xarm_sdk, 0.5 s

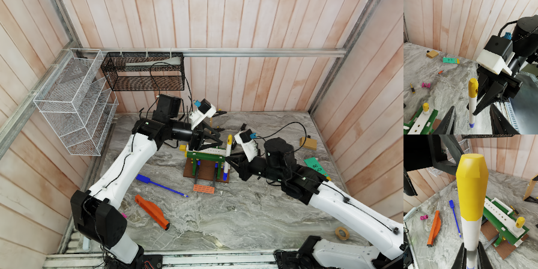R 270 -34 275, 54 73 -41, 70 -67 -25, 13. L 298 10 347, -5 -96 -29, -95 -5 32, 41. Camera -123 71 887, 63 -2 -78, -2 -100 0
right.set_servo_cartesian([269.5, -33.6, 274.5, -148.9, -61.2, 18.7])
right.set_gripper_position(116)
left.set_servo_cartesian([297.6, 9.6, 347.1, 132.4, -64.6, -42.4])
left.set_gripper_position(370)

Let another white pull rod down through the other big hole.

right.set_gripper_position(0)
left.set_servo_cartesian([301.2, -13.6, 344.1, 135.3, -66.1, -43.6])
left.set_gripper_position(371)
